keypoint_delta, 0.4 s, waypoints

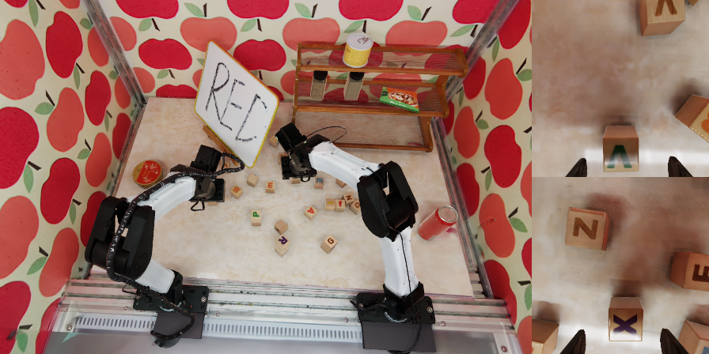R 86 897 545, -4 94 34, 99 0 11, 55. L -181 898 466, 1 94 33, 100 0 -1, 55. Camera 955, -1 86 51, 100 1 0

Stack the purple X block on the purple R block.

R499517505493498503502499503 L500500500496500500505500500
